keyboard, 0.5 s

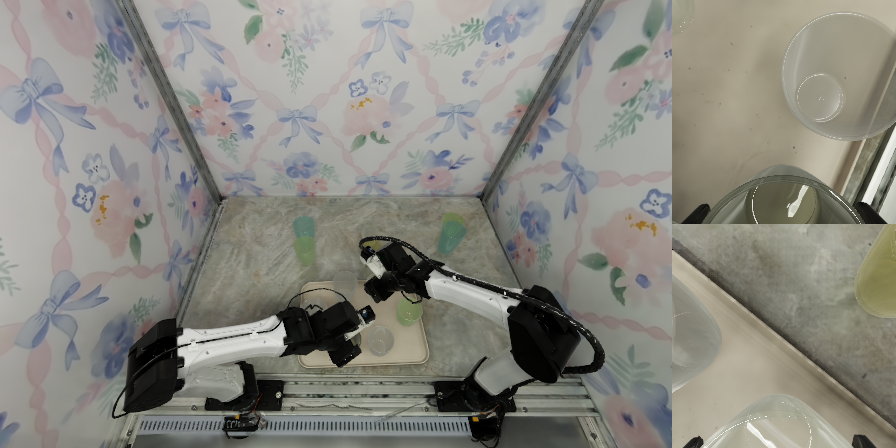R 121 787 413, -32 87 38, 75 -1 66, 73. L 35 775 242, 47 85 23, 45 -1 -89, 72. Camera 873, 0 77 64, 100 0 0

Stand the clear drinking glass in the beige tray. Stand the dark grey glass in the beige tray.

R> f9 w1 x41 L> f13 j1 x41
